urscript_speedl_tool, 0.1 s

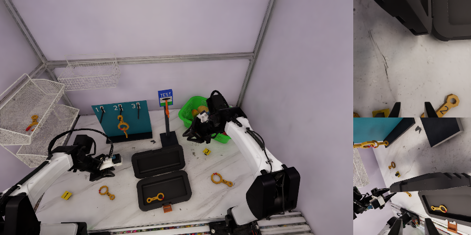R 40 569 439, -69 70 18, 67 72 -21, 24. L -305 720 350, 46 88 15, 21 6 -98, 22. Camera 822, -1 72 70, 100 1 0

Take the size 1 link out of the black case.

speedl(in_tool([0.000, 0.000, 0.000, 0.00, 0.00, 0.00]), a=5) # right
rq_move(190) # right
speedl(in_tool([0.075, 0.100, 0.059, 0.02, -0.16, -0.08]), a=5) # left
rq_move(195) # left
